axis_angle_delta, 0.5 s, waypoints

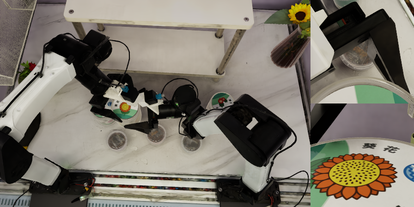R 206 88 149, -13 99 -1, 99 13 -1, 83. L 206 90 200, -28 -58 -77, -90 43 0, 82. Camera -41 -5 868, 36 1 -93, 4 -100 0

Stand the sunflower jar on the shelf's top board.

right position: -0.1 -0.1 0.0; rotation: 0.03 0.73 0.68 0.7; gripper: 4.2
left position: 3.3 -0.1 0.4; rotation: 0.00 0.03 1.00 36.0; gripper: 4.2
